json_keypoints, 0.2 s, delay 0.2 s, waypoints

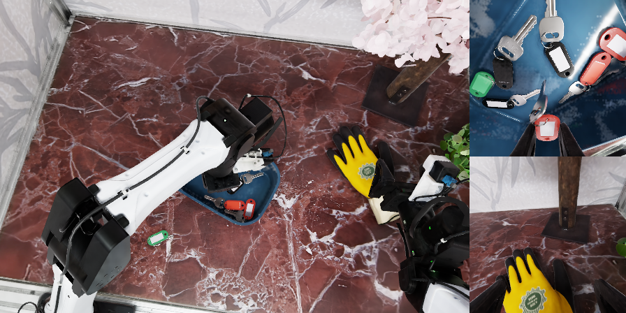R 385 -309 115, 94 8 -32, 5 -99 -9, 88. L 321 81 72, -8 15 -99, -92 -39 2, 21. Camera 158 15 766, 30 4 -95, 14 -99 1
{"right": {"points": [272.3, -318.6, 154.2, 382.7, -255.6, 120.4, 388.2, -362.8, 110.3]}, "left": {"points": [331.2, 62.4, 189.9, 302.4, 72.5, 72.0, 340.4, 88.5, 71.3]}}

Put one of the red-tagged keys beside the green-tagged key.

{"right": {"points": [272.3, -318.6, 154.2, 382.8, -255.5, 120.5, 388.3, -362.9, 110.4]}, "left": {"points": [324.0, 67.1, 268.3, 301.5, 76.9, 149.3, 336.3, 91.5, 149.9]}}
